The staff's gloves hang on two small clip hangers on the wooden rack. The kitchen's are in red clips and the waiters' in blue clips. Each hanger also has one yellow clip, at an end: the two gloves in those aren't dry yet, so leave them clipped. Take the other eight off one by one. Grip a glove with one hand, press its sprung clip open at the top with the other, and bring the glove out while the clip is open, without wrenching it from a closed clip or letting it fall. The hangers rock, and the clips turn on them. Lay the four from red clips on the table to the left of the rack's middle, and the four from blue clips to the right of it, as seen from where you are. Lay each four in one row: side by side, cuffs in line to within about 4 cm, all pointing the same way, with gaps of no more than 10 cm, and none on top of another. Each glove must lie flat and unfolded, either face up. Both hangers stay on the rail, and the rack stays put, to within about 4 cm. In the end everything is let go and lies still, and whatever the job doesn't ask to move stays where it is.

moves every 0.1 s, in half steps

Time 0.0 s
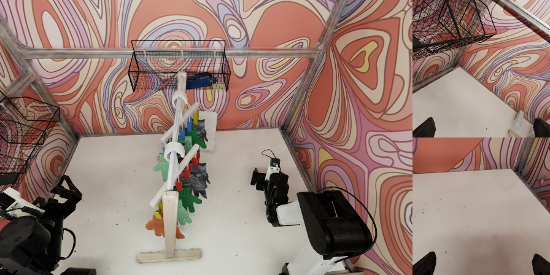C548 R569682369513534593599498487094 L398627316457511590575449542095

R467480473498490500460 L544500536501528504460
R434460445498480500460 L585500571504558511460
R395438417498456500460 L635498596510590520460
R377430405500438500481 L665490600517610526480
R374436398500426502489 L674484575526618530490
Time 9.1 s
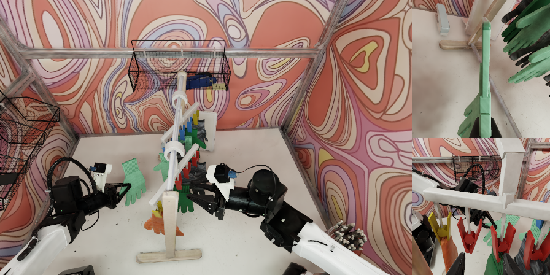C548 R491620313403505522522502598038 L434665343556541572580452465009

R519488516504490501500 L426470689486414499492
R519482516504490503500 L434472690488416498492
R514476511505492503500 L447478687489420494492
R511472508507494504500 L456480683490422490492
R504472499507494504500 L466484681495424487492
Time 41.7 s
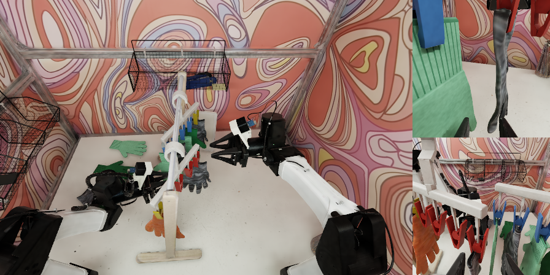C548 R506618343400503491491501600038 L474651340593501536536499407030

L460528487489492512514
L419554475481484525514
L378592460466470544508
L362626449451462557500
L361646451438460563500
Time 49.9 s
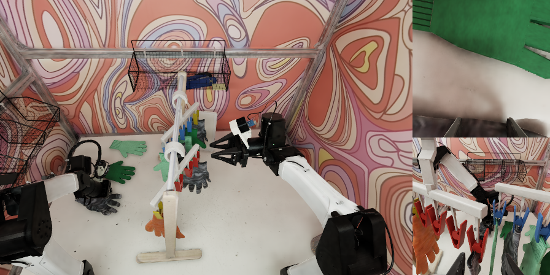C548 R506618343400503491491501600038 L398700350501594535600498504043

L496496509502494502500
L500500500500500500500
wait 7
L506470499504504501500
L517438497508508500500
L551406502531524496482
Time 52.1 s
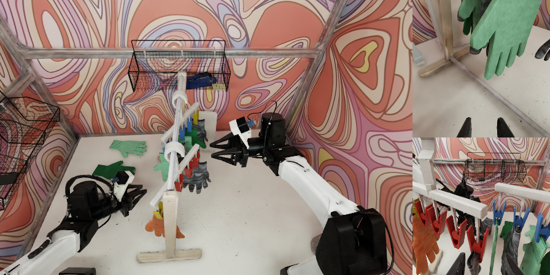C548 R506618343400503491491501600038 L448667337568533566571494430026

L629370472558574455500
L612398483543558462500
L595416493533544470500
L569424504527528479500
L549436508524518485500
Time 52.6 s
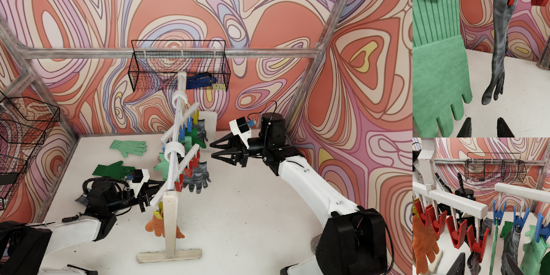C548 R506618343400503491491501600038 L470657336591508540541494409026

L527450506519510490500
L516464501512506492500
L508468500511504494500
L506468499511504494500
L506470499509504496500
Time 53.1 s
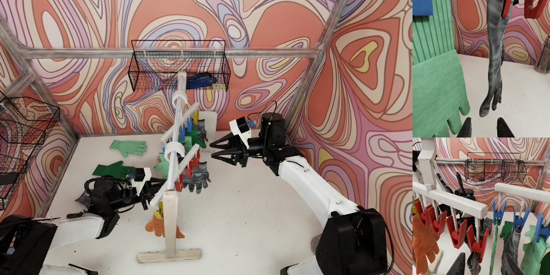C548 R506618343400503491491501600038 L472655336592505538539496408026

L506472499509504496500
L506474501509502496500
L504480499507502497500
L502488498
L500492500
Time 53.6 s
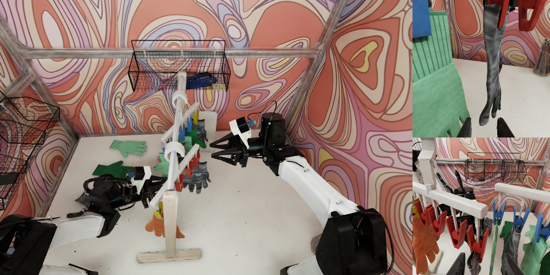C548 R506618343400503491491501600038 L473652336593502537537498407026

L498496500
L498496500
hold
hold
hold
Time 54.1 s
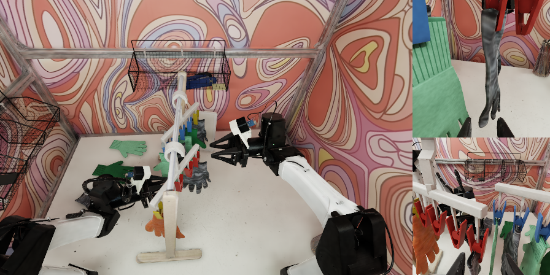C548 R506618343400503491491501600038 L473651336593501537537499407026

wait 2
R496500499 L521502506
R492502498500502500500 L540500513
R491502496 L556500516
R489502496500504500500 L557510520496496501500
R487496493 L555516520493494503500
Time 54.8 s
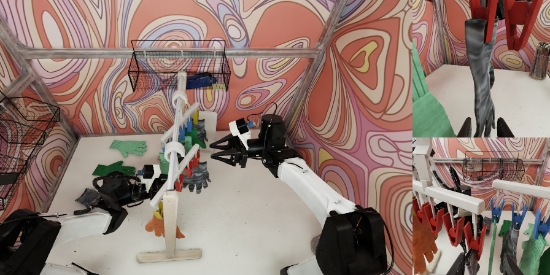C548 R505620343400504493493502600038 L482649336595500533533501405026

R484494490502504500500 L556516516493496503500
R482490486 L544514513495496503500
R484488487 L531518510495496503500
R486488487 L514520511493494503500
R486490489502504500500 L506522509493496503500
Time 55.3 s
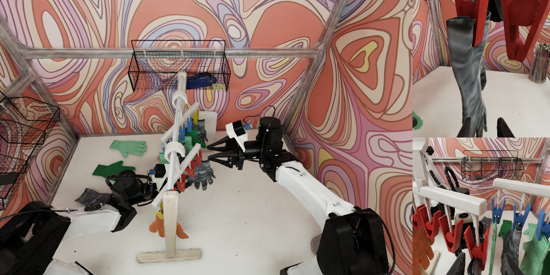C548 R503620342400504494494502600038 L489649336595500532532501405026

R484492487 L504518509495496503488
R482492486 L502516509495496503488
R478490489 L503516507496496501479
R473490490502504502500 L503516507496496501486
R469490491 L503514505
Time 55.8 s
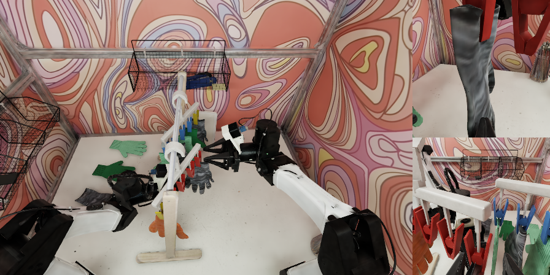C548 R500621341400504495495502600038 L490651337594501533533499406000

R465490493 L501506504
R464486495
R466488495502500500500
R474492497
R480494500
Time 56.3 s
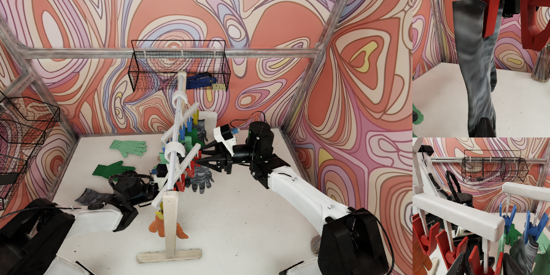C548 R495621339400504494494502600038 L490651337594502534534499406000

R485492503
R489492504
R491492504
R491492502
R491492502
R493492503
